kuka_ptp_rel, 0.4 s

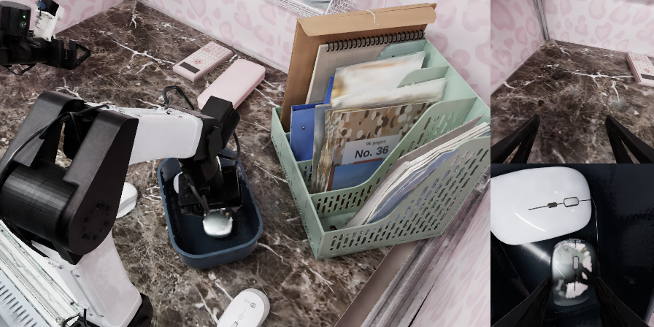R joints 16 90 50 -40 4 -30, 284 -237 35, 19 -2 -98, 69 -70 14, 56. L joints 5 89 26 34 -6 -8, 389 354 76, 86 17 -48, 23 -97 7, 89. Camera -39 -567 691, 51 41 -75, 64 -77 1

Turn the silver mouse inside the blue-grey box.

R: PTP_REL {A1 3.39, A2 0.93, A3 1.04, A4 -3.00, A5 3.20, A6 20.05}
R: GRIP(44.7)
